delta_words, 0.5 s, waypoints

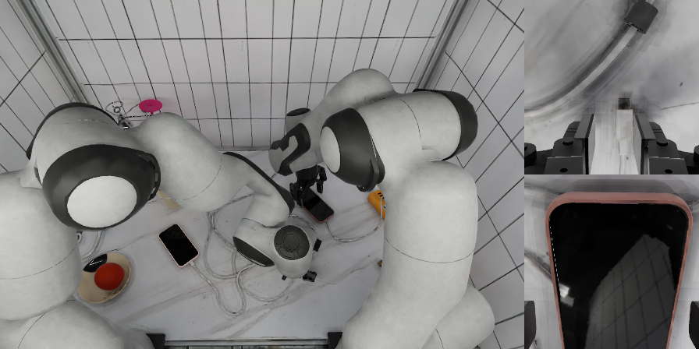R 162 857 593, 19 95 -26, 80 0 60, 85. L 86 860 330, 10 98 19, 88 1 -48, 23. Camera 892, -1 78 63, 100 1 0

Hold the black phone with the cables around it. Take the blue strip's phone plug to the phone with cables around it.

R down 17 away 3 tipaway 1 close 1 L right 5 down 12 near 4 tipnear 1 close 1
